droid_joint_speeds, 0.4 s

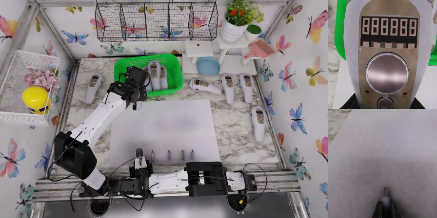R joints 91 128 80 -23 53 75, 126 142 17, 79 21 -58, 17 -98 -13, 9. L joints -28 99 88 -51 -16 -32, 392 145 184, 53 3 -85, 11 -99 3, 53. Camera -39 40 894, 44 -3 -90, -3 -100 2

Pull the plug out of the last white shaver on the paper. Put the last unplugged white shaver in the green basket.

[0.00, 0.00, -0.01, 0.01, 0.00, 0.01, 1.00, 0.09, 0.36, 0.48, 0.00, 0.00, 0.09, 0.87]
